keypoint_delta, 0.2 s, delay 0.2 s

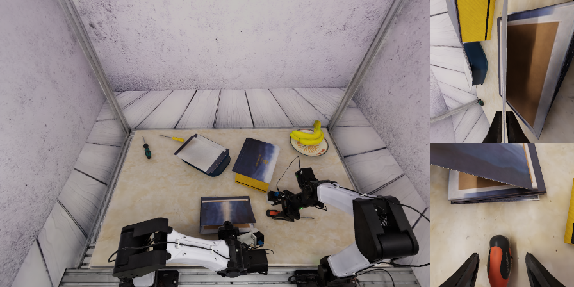R 230 843 375, -62 78 4, 7 0 100, 55. L 31 785 295, -3 52 85, 3 85 -52, 3. Camera 880, -1 75 66, 100 2 0

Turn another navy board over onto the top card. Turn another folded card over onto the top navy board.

R494512499504503512502503487 L504548505502515490502497502
